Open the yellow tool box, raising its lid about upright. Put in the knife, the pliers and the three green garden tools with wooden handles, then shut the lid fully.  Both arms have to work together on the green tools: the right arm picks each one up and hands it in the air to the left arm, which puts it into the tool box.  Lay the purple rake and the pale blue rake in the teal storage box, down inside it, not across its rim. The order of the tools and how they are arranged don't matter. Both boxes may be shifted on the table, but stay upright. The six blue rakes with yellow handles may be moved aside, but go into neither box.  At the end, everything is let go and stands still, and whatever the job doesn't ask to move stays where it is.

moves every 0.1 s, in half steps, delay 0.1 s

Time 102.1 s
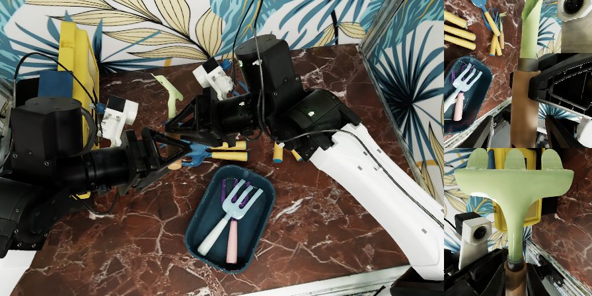C567 R475608304408539498539592504022 L480609294579550535550414511056

hold
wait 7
L500498498500500500460
L500498498500500500460
L500498498500500500464
L498500500498500500478
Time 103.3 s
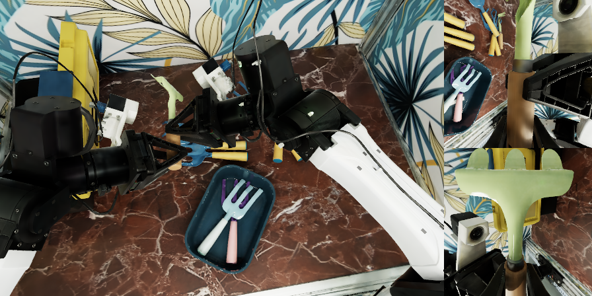C567 R475608304408540498539592504022 L480609294579549535550414510023

L498500500498498500478
L498500498498498500478
R502500500500500500538
R502498502500500500538
R500500500500500500530
hold
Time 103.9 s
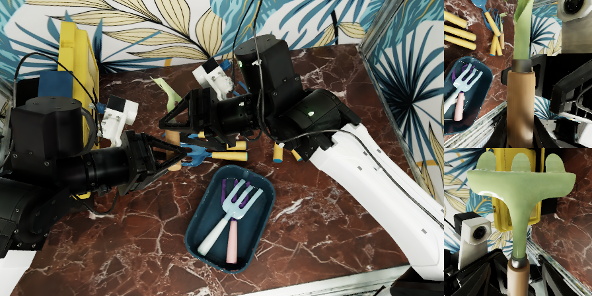C567 R475607304408539498539592504058 L480610294579550535550414511023

R516500500 L500496500
R530496500 L502496500
R558488502 L490490501504500503490
R581480501499500496500 L477486503505498505490
R579474495 L473484502505498507490
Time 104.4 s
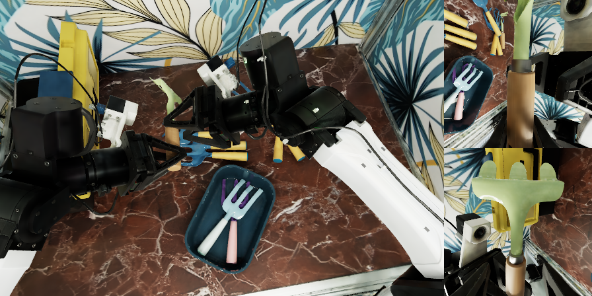C567 R478608306409540499540591504059 L480610293578551535550414512023

R574484490505496493500 L449472507508496511490
R570496494508492487500 L430466508510494518490
R567512495510490483500 L418466509511494522490
R564530503509492479500 L414482506509494525490
R563556513508492473500 L413498502504494527490
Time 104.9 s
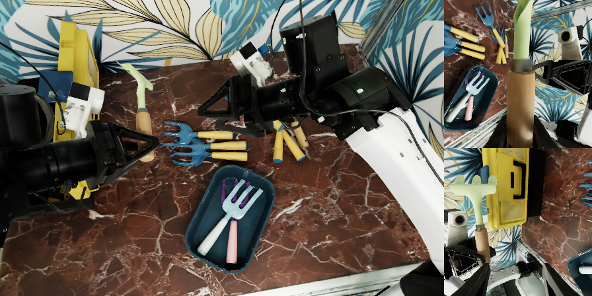C567 R494606310412547503547588511059 L467601296572554544556418509023

R560574521504494468500 L411504502502494527490
R544564516504496474500 L433506501501498522490
R546566517504496472500 L433508501501498520490
R550562517506496473500 L427510500501498522490
R557568526506498469500 L411510504503494525490
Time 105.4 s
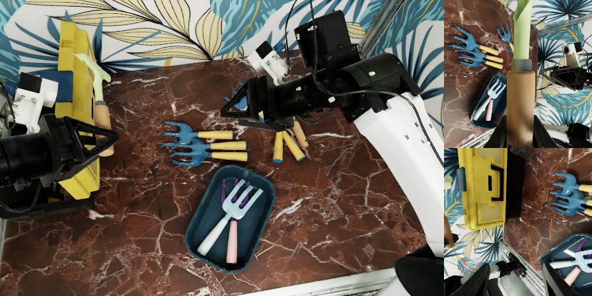C567 R502615315419559505559579518059 L452599297562561549565425511023

R546560519504498474500 L429508502503496521490
R550560521504500472500 L432508498503498521490
R552560521506498473500 L429508500503498521490
R559566528508498469500 L410506505505496523490
R548558521506498475500 L431508504503498521490
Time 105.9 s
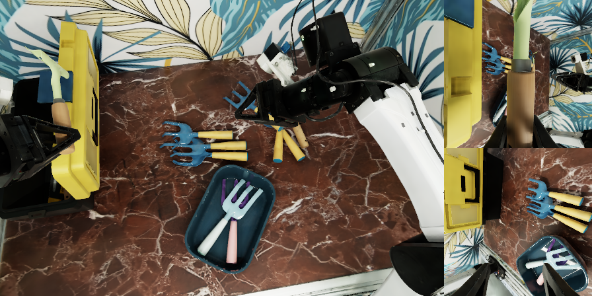C567 R510624319428569508569569523059 L437599297552565555572432513023

R553562524506500473496 L433514503501500520490
R557566526506500471500 L429520502501500522490
R563576529507500467500 L417522504501498522490
R566588532505500464500 L420544507497498522490
R570592532505500462500 L434562509493504521490
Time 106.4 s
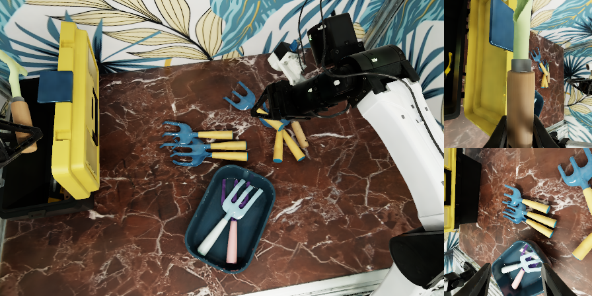C567 R519632326440578515578555529056 L422600299541570559579441516023

R566588534507498465500 L446576509491506519490
R566582536509498465500 L448586513489508519490
R564580535509500467500 L449592517489508519490
R564580535509500467500 L451590521491508519490
R551566525506500475500 L461570517494506515490
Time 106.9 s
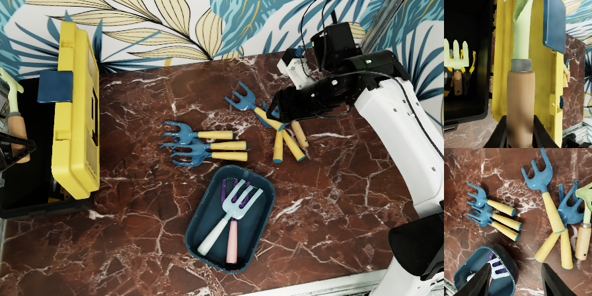C567 R530644333456587521587536534056 L413614299535578553584450519023

R551566527506500473500 L463572517494506513490
R554568530508500473500 L463576517492508515490
R562576533508500469500 L461592519490508515490
R553568524506502475500 L467576516490506513490
R551564525506502475500 L470580514490506513490
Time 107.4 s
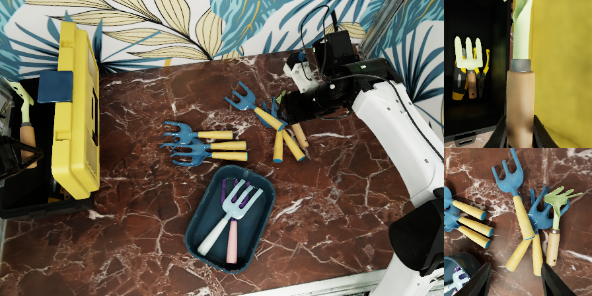C567 R539653339470591528591519537056 L407628301530583547588457519023

R551562525506502475500 L470580514490508515490
R556568530508500473500 L470594514488508514490
R548562521503502478500 L474580512488506510490
R540554514501502482500 L478584513488506512490
R531542510502502484500 L478582513488508512490
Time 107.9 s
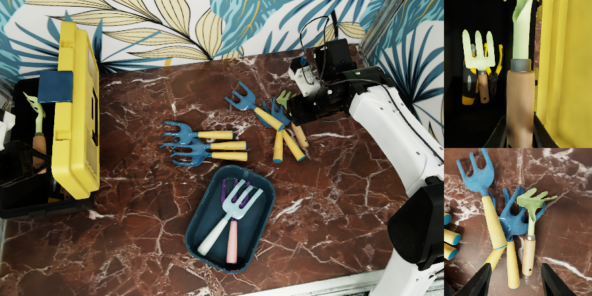C567 R547661344482592534592504538056 L403642303526588540591464520023

R529540508502502486500 L478596513486510514490
R524540501497502490500 L482582510486508510490
R520532499497502492500 L487586508486508510490
R515530496495504495500 L493584509486508512490
R513528492492504497500 L494586511486508512490
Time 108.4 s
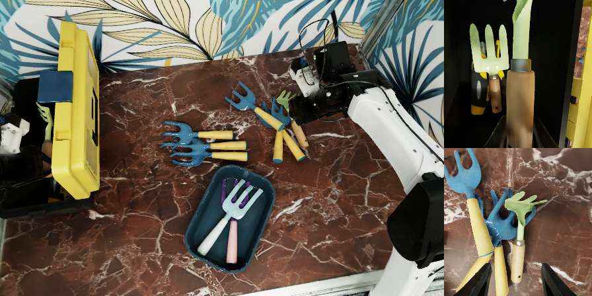C567 R549663347486592538592497539056 L399655305521592533594472520023

R512530490492504497500 L497580508486508510490
R512530490492504497500 L495570503489506507490
R510526489492504497500 L496558499491506505490
R507518493494502499500 L498552498493506505490
R503506496 L503550496493506503490
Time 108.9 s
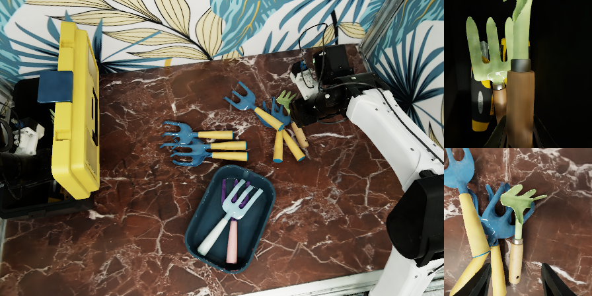C567 R551666346488593536592497539056 L398666307517594529595477519023

R503500496 L505546495492506503490
L505542497492506501490
R499500496 L505538495492504501490
R499500496 L505538493494504501490
L505538491494504499490
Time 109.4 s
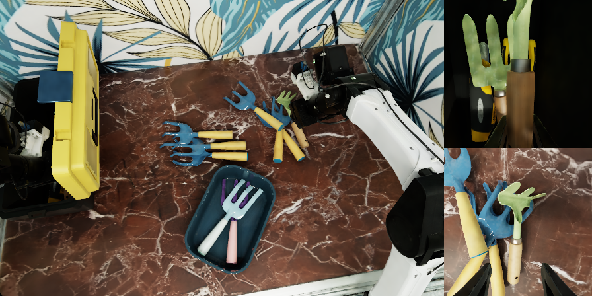C567 R551667346489593535592497538056 L397671308515595528596479519023

L505538491492504499490
L505530493494504499490
L505526493494504499490
L507524491494504499490
L508522489492504499490
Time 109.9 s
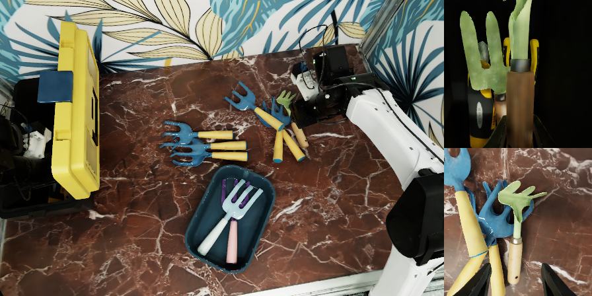C567 R551667346489593535592497538056 L397673308515595528596479519023

L508524487492504499490
L508522487492504499490
L508520489492504499490
L505514493494502499490
L503508494
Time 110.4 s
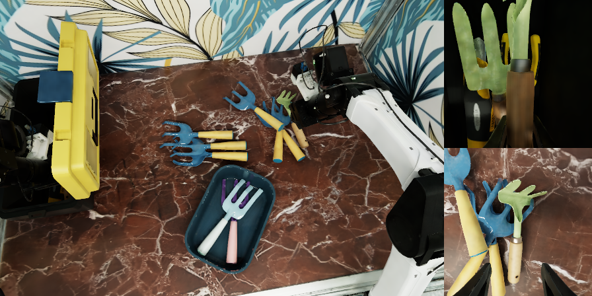C567 R551667345489593535592497538056 L398676307515595526596480518023

L501500494
L501500494
L501500496
hold
hold
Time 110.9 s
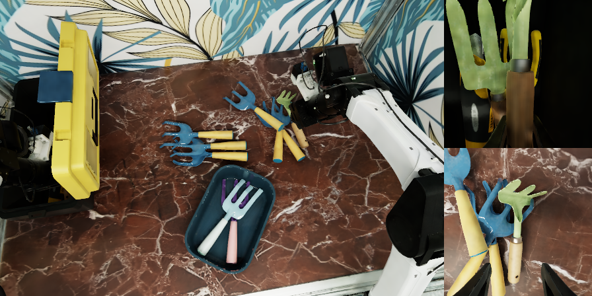C567 R551667345489593535592497538056 L398676307516596525596480518023

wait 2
R500508502498504500491 L500496500500500500516
R501516504496508499491 L500496500500500500516
R503542505488514498488 L500496500500500500514
R505566507482518497493 L498496502
R505584509480514495500 L498484502504500501500
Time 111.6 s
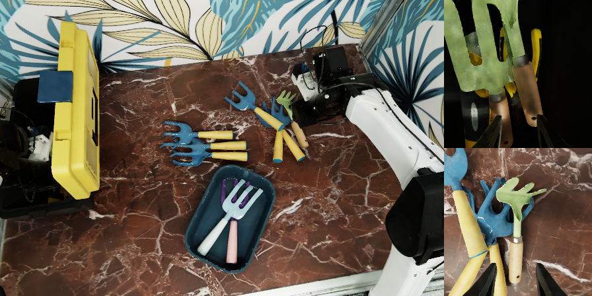C567 R551669345489594533594499534043 L398676307516596524596480518037

R503586507480510495500 L498472502508500503500
R503562507486506496500 L497442504516500504500
R502538512492502497500 L497418504521500507500
R502518514 L497414504523500507500
R500508512 L498420502521500507500
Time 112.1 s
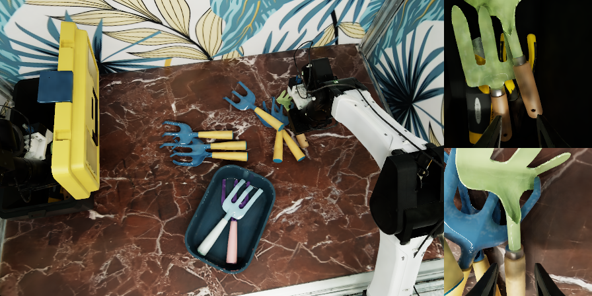C567 R552683345493597522595501530041 L398670307514595529597481517037

R501508510 L500438500515500506500
R501508508 L500452498514500504500
R501508510 L500456498512500504500
R501508508 L498456498512500504500
R501508508 L500460500512500504500
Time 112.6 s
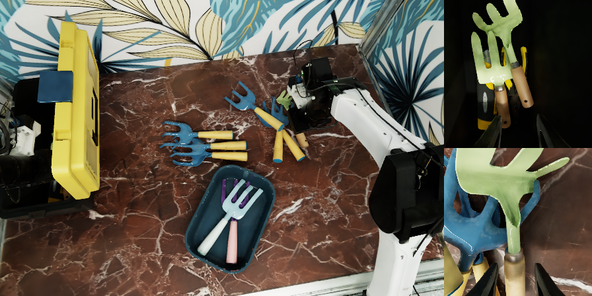C567 R552683346493597522595500530041 L398660307511592537597483515037

R501506504 L500462500510500503500
L500464500510500503500
L500464500510500503500
L498460502512500504500
L498464502512500504500
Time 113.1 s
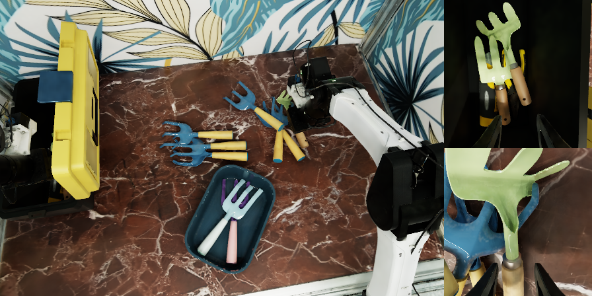C567 R552684346493597522596500530041 L398658307510591539597483515037

L498468502510500503500
L500474502508500503500
L500480502508500501500
L498478502508500501500
L498480502508500501500
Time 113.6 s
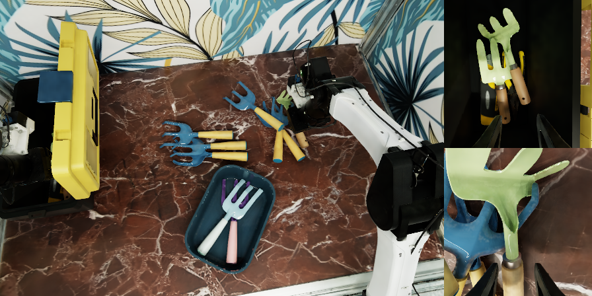C567 R552684346493597522596500530041 L398656307510591541598483514037

L499482504506500501500
L499490504
L499496504
L499498504
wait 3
R500500500500500500460
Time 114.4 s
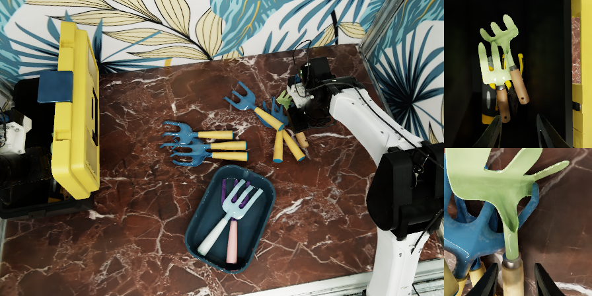C567 R552684346493597522596500530041 L398653307509590543598484514037

R500500500500500500460
R500500500500500500478
R500500500500500500478
R498492500502500500478
R496484501
R492462503508500503490
R487440506511502506490
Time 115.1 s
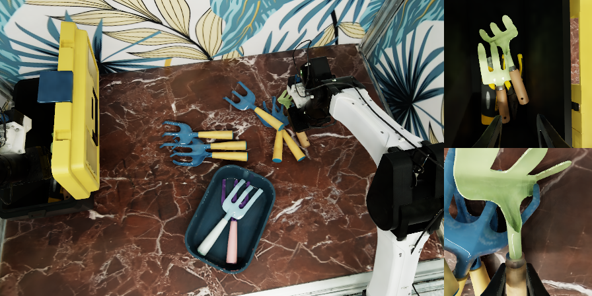C567 R552683346494597522596500530022 L398653307509590543598483514037

R485412506508502511490 L500488500
R481384505507502519490 L500474498502500498500
R481378505509502521490 L503472496
R468372485502502531490 L512442486501500490500
R454370465493502537490 L524412475502500484500
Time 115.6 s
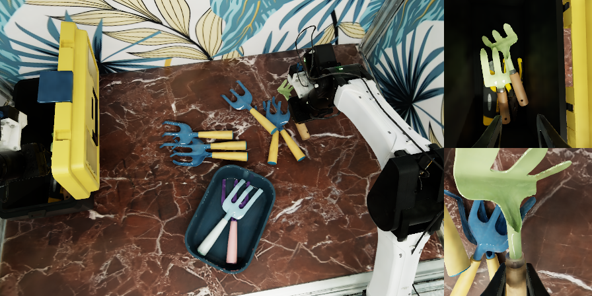C567 R550673348488596524595504530022 L398650308509589545598483513037

R426368449488502545490 L539380469507500477500
R404374434487502549490 L554368459510498471500
R390386418483502550490 L568370451507498465500
R411412431486502540490 L557420458500498470500
R406404434488502541490 L558424460498498469500
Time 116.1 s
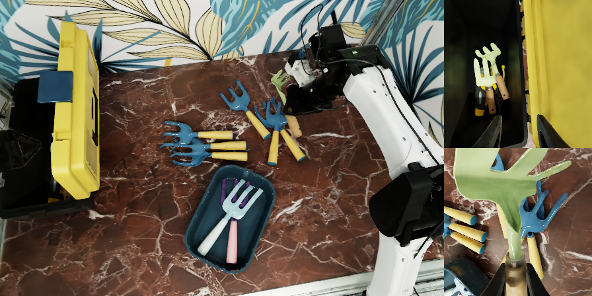C567 R538657341468593516593527527022 L403626306519582555595471510037

R404398436490504545490 L564426459497500465500
R393384430489504549490 L575400458501500462500
R411396445494502542490 L561426466500500470500
R407394440494502544490 L578440463497502467500
R406394438490504545490 L595448459491504462500
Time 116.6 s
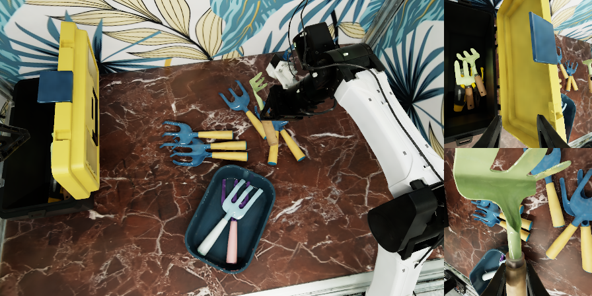C567 R522646332450586509585547522022 L411608302530574560590456509037

R406394438490504545490 L610448463491506460500
R402394436492500545490 L610448463491506460500
R409402441492500543490 L604458464489506462500
R439424459495502536490 L572474474490504472500
R441424461495502536490 L572484476490504472505
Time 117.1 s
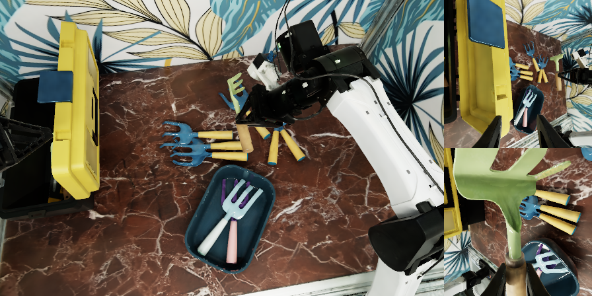C567 R506634322435576504575564516022 L429598297547568557580440506037

R435420459495502536490 L578490475488506472505
R422410451496500540490 L595490473488508468500
R437416457499498534490 L571490482491506477500
R439412457499498536490 L568502487489506476512
R439410461499500538490 L574514490488508474512
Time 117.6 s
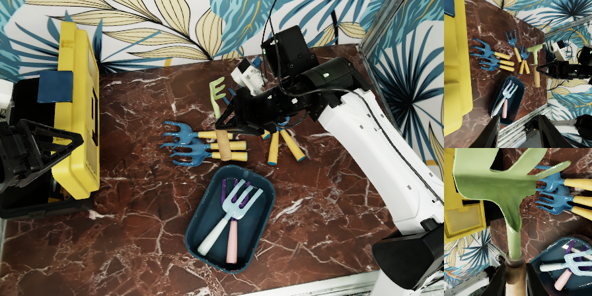C567 R495627316425566500566575510022 L443595293559562551570428506047

R428408453496500540490 L591524487484510471506
R439416457499496534490 L570514490489508478500
R441410459501496536490 L568508493491508477510
R443408460501498536490 L574510494491508477510
R438404455499500538490 L587522488488510474506
